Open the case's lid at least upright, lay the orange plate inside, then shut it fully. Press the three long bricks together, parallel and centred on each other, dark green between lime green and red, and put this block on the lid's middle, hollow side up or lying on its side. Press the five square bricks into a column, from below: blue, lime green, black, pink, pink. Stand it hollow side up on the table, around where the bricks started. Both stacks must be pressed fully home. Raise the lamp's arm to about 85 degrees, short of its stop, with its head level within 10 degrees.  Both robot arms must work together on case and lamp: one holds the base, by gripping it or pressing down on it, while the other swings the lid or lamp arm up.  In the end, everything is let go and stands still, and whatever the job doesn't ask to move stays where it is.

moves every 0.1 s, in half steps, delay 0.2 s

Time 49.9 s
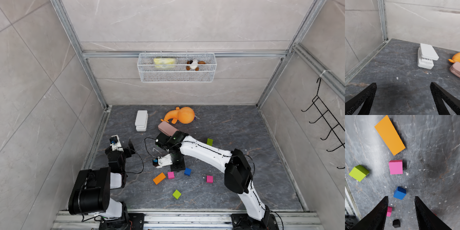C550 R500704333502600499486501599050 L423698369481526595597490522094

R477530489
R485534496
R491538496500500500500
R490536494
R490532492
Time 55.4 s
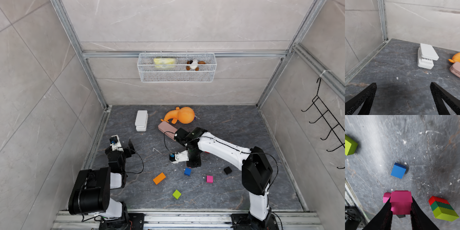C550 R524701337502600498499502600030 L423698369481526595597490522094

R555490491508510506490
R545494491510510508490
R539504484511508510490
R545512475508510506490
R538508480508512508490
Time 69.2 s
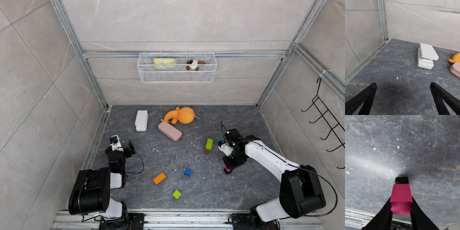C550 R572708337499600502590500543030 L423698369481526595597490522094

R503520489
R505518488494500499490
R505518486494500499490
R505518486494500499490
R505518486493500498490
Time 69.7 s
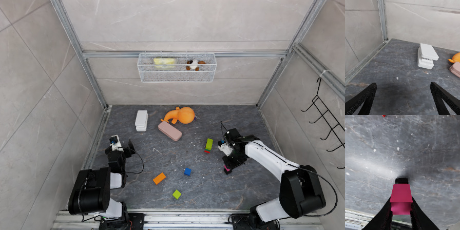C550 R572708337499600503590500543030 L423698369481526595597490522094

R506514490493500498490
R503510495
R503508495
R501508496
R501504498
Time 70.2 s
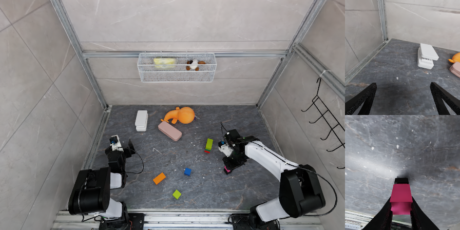C550 R572710336500600501590500543030 L423698369481526595597490522094

hold
hold
hold
R500502500
R500504500
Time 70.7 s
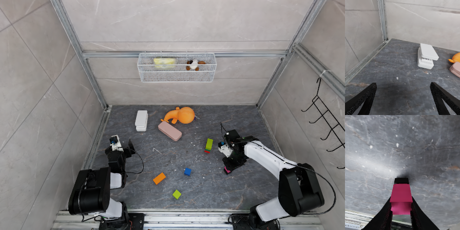C550 R573710336500600500590500543030 L423698369481526595597490522094

R501508496
R502510493498500500490
R501508496
R501506496
R501506496
R501506496
R501506496
R501506496
R501506496
R501506496
R503506495
R503506495
R506508476489500497490
R511508454482500494490
R511508454482500494490
R512508456482500494490
R506510474489500497490
R501512487496500499490
R502512489
R502518483491500498490
R505522476489500497490
R505520476489500497490
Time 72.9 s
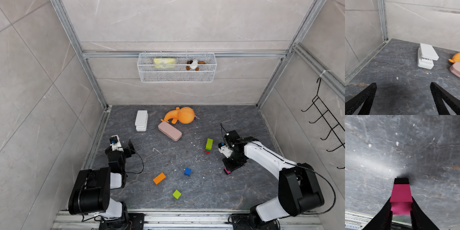C550 R573711335500600499590500543030 L423698369481526595597490522094

R506520472487500497490
R506524468485500496490
R508528465482500494490
R511532460480500495490
R511536454478500493490
R513540452476500494490
R513540452476500494490
R513540452476500494490
R511538452478500493490
R511538452478500493490
R511538454478500493490
R511536454478500493490
R511536454478500493490
R511538454478500493490
R511538454478500493490
R508526465485500496490
R505516478491500498490
R502506489498500499490
R500496500502500501490
R498466500
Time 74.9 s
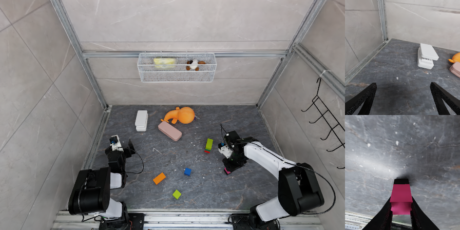C550 R573711335500600498590501543030 L423698369481526595597490522094

R498438499
R472406488502496501490
R444384483507492502490
R424402467504488501490
R421428453500488500490
R427450452498492499490
R426462456500494500490
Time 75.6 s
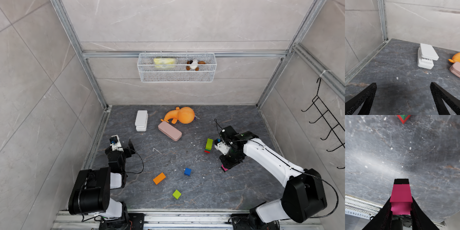C550 R561697331500600500586500551030 L423698369481526595597490522094

R421468464502494501490
R417478465502494501490
R416484467500494502490
R412486468500494502490
R412484468503492503490
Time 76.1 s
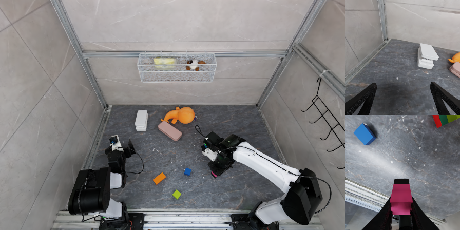C550 R545694322501600499580500559030 L423698369481526595597490522094

R410484468503492503490
R412484468503492503490
R410486468503492503490
R411486466503492503490
R411486464501492504490
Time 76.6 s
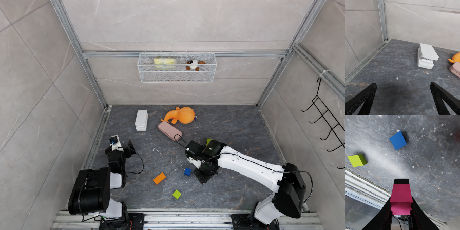C550 R530694316501600499575500566030 L423698369481526595597490522094

R411488466501492504490
R413498466501492504490
R422508468501492504490
R433512469501492504490
R439508478501494504490
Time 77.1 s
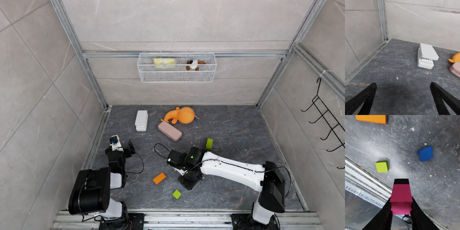C550 R513696309502600499568499573030 L423698369481526595597490522094

R452500487501498506490
R459500492502498508490
R467504492502498508490
R467508490502498508490
R469510489501498506490
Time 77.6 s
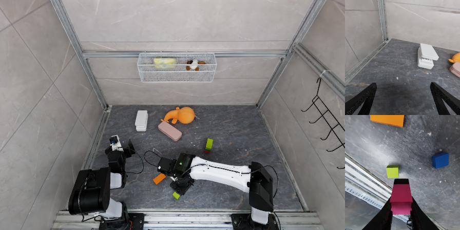C550 R508699307502600499566499575030 L423698369481526595597490522094

R470510489
R473510490
R475508490
R475508490501498506490
R477502491
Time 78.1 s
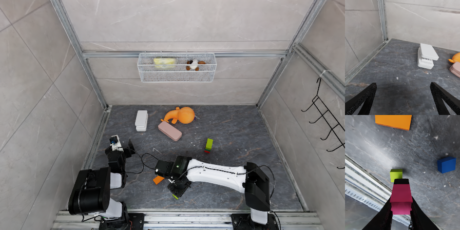C550 R504703306502600499566499575030 L423698369481526595597490522094

R482500492
R486500493
R488500493
R490498492
R490498492
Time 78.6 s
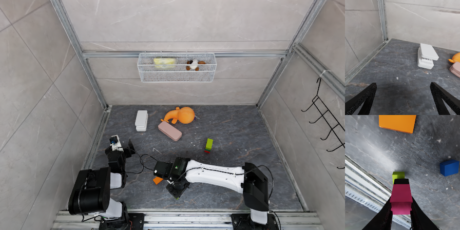C550 R503703305500600500565500576030 L423698369481526595597490522094

R490498494
R493498496
R494496499
R494494501
R496494501
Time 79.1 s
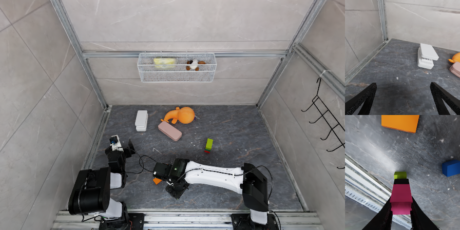C550 R503703304500600500565500576030 L423698369481526595597490522094

R496496501
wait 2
R496502499
R493508498
R495510497
R498512499
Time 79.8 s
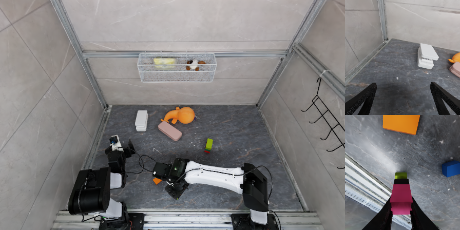C550 R502703304499600500565500576030 L423698369481526595597490522094

R500512500
R502512500
R504512499
R506510499
R508510498
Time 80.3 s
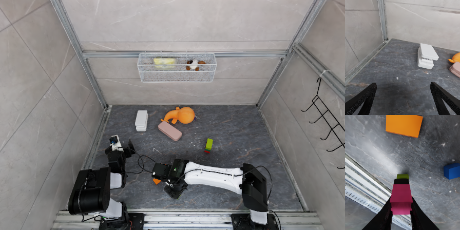C550 R500704304498600501565501576030 L423698369481526595597490522094

R508510498
R508510498
R508510498
R508508498
R506504499
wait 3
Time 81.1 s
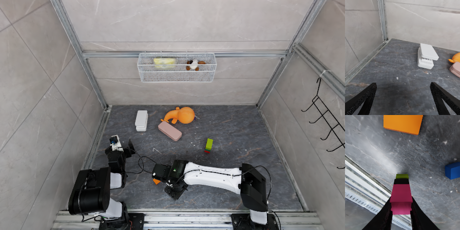C550 R501705304499600500565500576030 L423698369481526595597490522094

R501498504
R501498506
R501498506
R501498506
R501498504
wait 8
R501498504
hold
hold
hold
hold
hold
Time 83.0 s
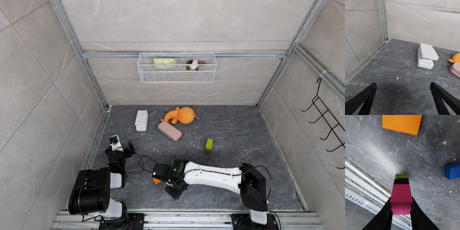C550 R502705305500600500565500576030 L423698369481526595597490522094

R499498496
R500498492
R500498492
R501498494
R501498496
R501498496
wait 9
R498500500
R498502500
R502506500500498498490
R504512499
R504512499499498496490
R504512499
R504512499
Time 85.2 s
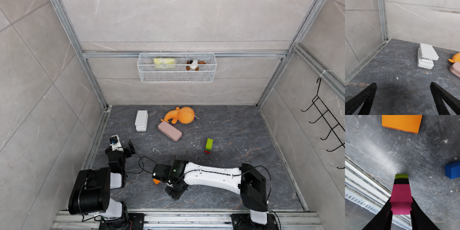C550 R502706304500600500565500576030 L423698369481526595597490522094

R504512499
R504512499
R504512499
R504512499
R504512499
R504512499
R504512499
R504510499
R504510499
R505514497499500494490
R509520496496500493490
R515530494495500489490
R523540492494500483490
R523540492494500483490
R527540491494500483490
R531548490493500479490
R535552490492500477490
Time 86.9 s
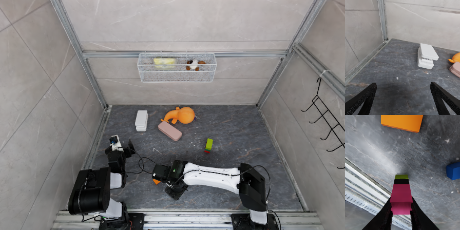C550 R502707304501600500565500576030 L423698369481526595597490522094

R535552490492500477490
R538558489492500475490
R542562488491500473490
R546568485491500471490
R548572484490500469490
R546572485490500469490
R544570485491500471490
R544570485491500471490
R544570485491500471490
R544570485491500471490
R544570485491500471490
R544570485491500471490
R544570485491500471490
R544570485491500471490
R532550488493500479490
R519530493495500489490
R507510496499500496490
R500494500501500504490
R500466500
R500436500
R514408523500492502490
R519384551501484506490
R528406573504476507490
R544434588504474507490
R548454585504470507490
R541460583504466509490
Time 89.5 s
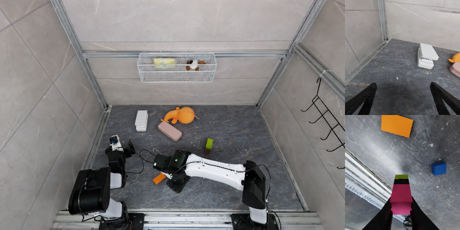C550 R507697314504600497557500582030 L423698369481526595597490522094

R533462576507466511490
R525464570507470513490
R519464561507474513490
R508464543509480512490
R502474534509484510490
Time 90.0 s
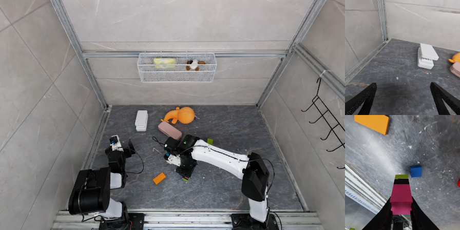C550 R515697325504600496545502589030 L423698369481526595597490522094

R497482530509488510490
R497486530509492510490
R497492532509496510490
R499496529509498510490
R498496527508498508490
